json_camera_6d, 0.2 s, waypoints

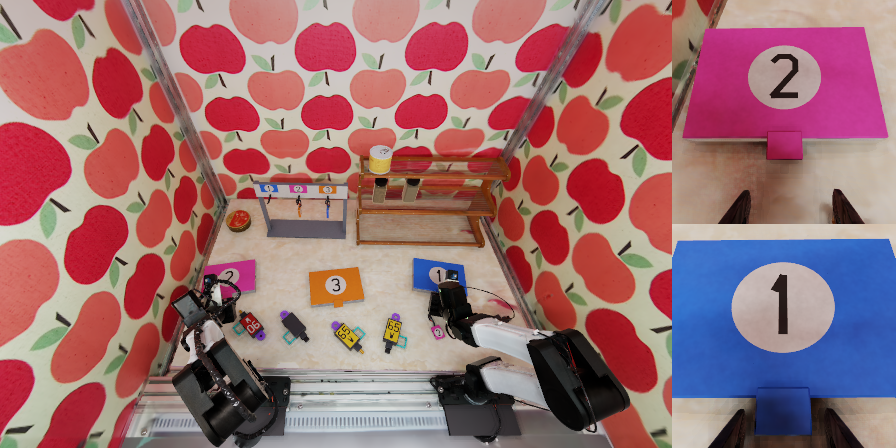R 353 250 925, 13 -7 99, 98 14 -12, 52. L -358 256 879, -9 -6 99, 99 -14 8, 52. Camera 889, 0 -64 -77
{"right": {"position": [0.353, 0.250, 0.925], "rotation": [0.129, -0.988, -0.086, 0.983, 0.139, -0.117], "gripper": 0.052}, "left": {"position": [-0.358, 0.256, 0.879], "rotation": [-0.135, -0.988, -0.070, 0.986, -0.141, 0.085], "gripper": 0.052}}

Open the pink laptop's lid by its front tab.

{"right": {"position": [0.353, 0.250, 0.925], "rotation": [0.129, -0.988, -0.086, 0.983, 0.139, -0.117], "gripper": 0.052}, "left": {"position": [-0.362, 0.248, 0.892], "rotation": [-0.118, -0.989, -0.091, 0.987, -0.127, 0.101], "gripper": 0.051}}
